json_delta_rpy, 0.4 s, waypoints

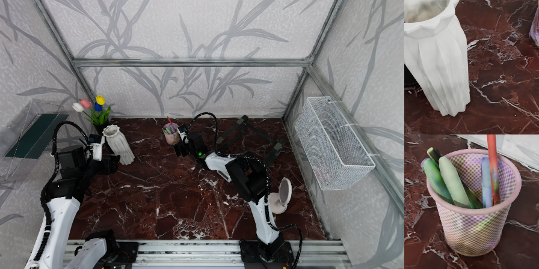R 477 52 113, 73 54 -41, 60 -80 1, 93. L 298 322 238, 81 -6 -58, -8 -100 0, 75. Camera -119 -54 885, 64 0 -77, 0 -100 0

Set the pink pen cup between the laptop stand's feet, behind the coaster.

{"right": {"position": {"x": 95.5, "y": 66.3, "z": -53.8}, "rotation": {"roll": 0.1, "pitch": -0.1, "yaw": -0.3}, "grip": 1.00}, "left": {"position": {"x": 0.0, "y": -0.2, "z": 0.0}, "rotation": {"roll": 0.0, "pitch": 0.0, "yaw": -0.1}, "grip": 0.80}}
